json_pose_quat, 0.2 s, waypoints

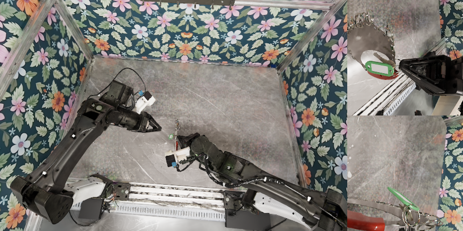R 207 2 189, 55 62 -56, 58 21 79, 1. L 221 96 255, -2 -77 -64, -22 -62 75, 27. Camera -2 16 884, 41 2 -91, 7 -100 0
{"right": {"position": [0.207, 0.002, 0.189], "rotation": [0.099, 0.432, 0.771, 0.458], "gripper": 0.001}, "left": {"position": [0.221, 0.096, 0.255], "rotation": [0.424, 0.899, -0.103, 0.037], "gripper": 0.027}}

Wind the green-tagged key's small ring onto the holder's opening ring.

{"right": {"position": [0.216, 0.010, 0.200], "rotation": [0.124, 0.467, 0.737, 0.471], "gripper": 0.000}, "left": {"position": [0.224, 0.098, 0.255], "rotation": [0.388, 0.921, 0.011, -0.027], "gripper": 0.028}}
